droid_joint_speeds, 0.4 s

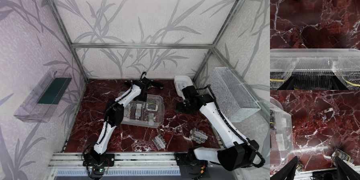R joints 13 75 72 -71 7 20, 262 -260 187, 30 -4 -95, -14 -99 0, 80. L joints -36 133 123 -67 -7 -28, 421 22 89, 25 -4 -97, -14 -99 1, 57. Camera -120 76 883, 63 -1 -77, -1 -100 1

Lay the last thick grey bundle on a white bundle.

[0.00, 0.00, 0.00, 0.00, 0.00, 0.00, 0.15, 0.00, 0.01, 0.01, 0.00, 0.00, 0.00, 0.82]
